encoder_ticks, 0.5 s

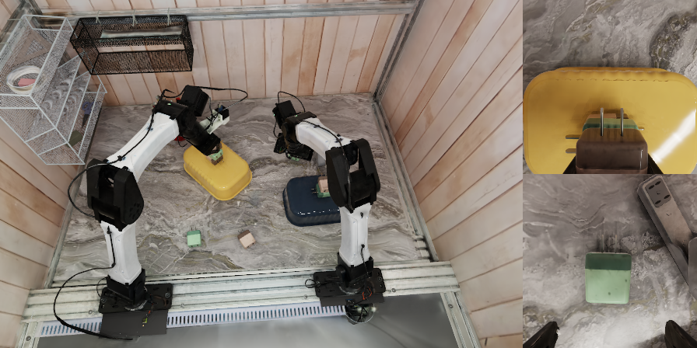R joints 19 115 88 -47 14 38, 431 -198 65, 32 -13 -94, -36 -93 1, 79. L joints -25 116 107 -60 8 20, 420 78 144, 26 -28 -93, -73 -69 0, 42. Camera -188 -47 948, 52 -3 -85, -7 -100 -1
2268,3360,3052,1518,2207,2480,79,1765,3371,3266,1366,2143,2273,42

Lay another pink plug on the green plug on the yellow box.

2277,3363,3052,1540,2236,2496,78,1765,3371,3266,1366,2143,2273,0
